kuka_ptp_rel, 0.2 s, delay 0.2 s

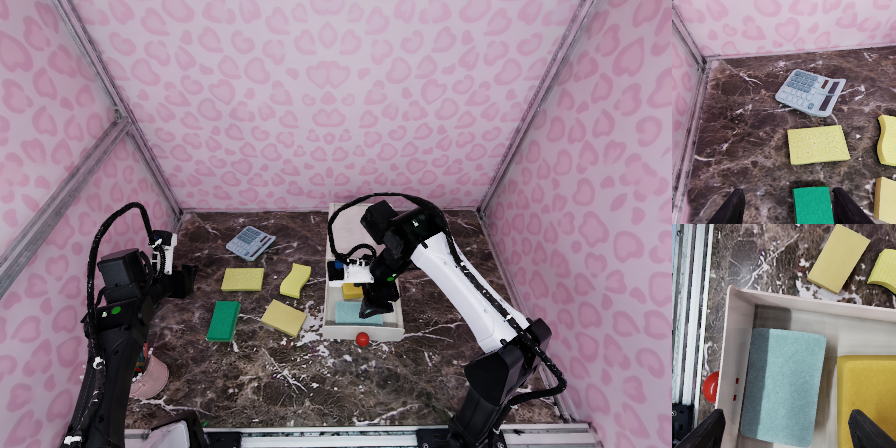R joints 32 101 111 -92 -23 -61, 254 -74 249, -12 41 -90, 99 9 -9, 78. L joints 17 63 55 -29 18 13, 344 351 241, 81 -7 -58, -9 -100 -1, 54. Camera -78 -12 896, 65 -1 -76, -1 -100 0

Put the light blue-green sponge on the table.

R: PTP_REL {A1 0.26, A2 -0.52, A3 -5.51, A4 3.77, A5 0.46, A6 1.00}
R: GRIP(78.2)
L: PTP_REL {A1 -0.08, A2 -0.02, A3 -0.13, A4 -0.30, A5 0.07, A6 -0.17}
L: GRIP(55.3)
